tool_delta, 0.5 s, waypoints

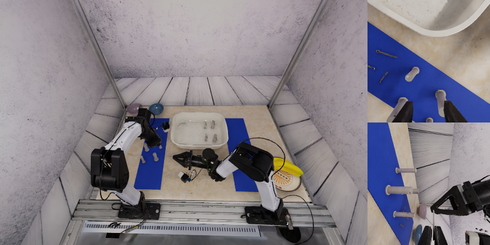R -71 738 394, -97 2 22, -2 -100 2, 2. L -178 731 494, 26 94 22, 54 5 -84, 33. Camera 862, -3 76 65, 100 4 0

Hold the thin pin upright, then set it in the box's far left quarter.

R500500500500500500498 L502466546511517462501
